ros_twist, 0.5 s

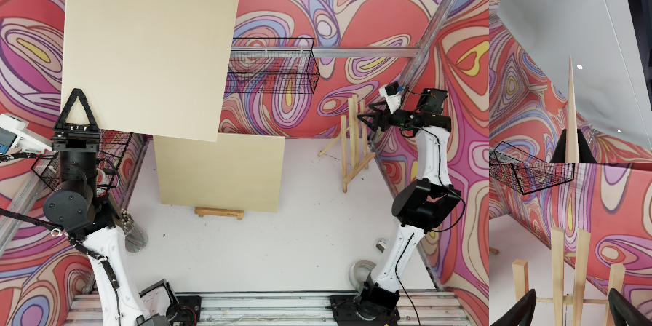R 554 -372 327, 70 64 -30, 68 -73 4, 73. L 232 354 626, 63 -14 77, -71 -50 49, 8. Camera -130 62 879, 64 0 -77, -1 -100 -1

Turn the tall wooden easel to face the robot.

right_twist: {linear: {x: 0.000, y: -0.002, z: -0.001}, angular: {x: 0.01, y: 0.00, z: -0.02}}
right_gripper: {position: 0.074}
left_twist: {linear: {x: 0.001, y: 0.000, z: 0.000}, angular: {x: 0.00, y: 0.00, z: 0.00}}
left_gripper: {position: 0.000}
